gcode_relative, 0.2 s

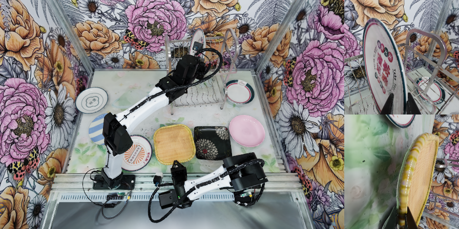R 72 5 87, 86 16 -48, 47 9 88, 10. L 442 -101 386, 85 -48 -20, -48 -87 3, 16. Camera -153 30 951, 50 -1 -87, -1 -100 1

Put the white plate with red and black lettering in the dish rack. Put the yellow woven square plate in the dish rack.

T1 G91 G1 X0.0 Y0.0 Z0.0 A0.0 B0.0 C0.0 S0.0
T2 G91 G1 X0.1 Y-0.5 Z0.5 A0.0 B0.0 C0.0 S18.1
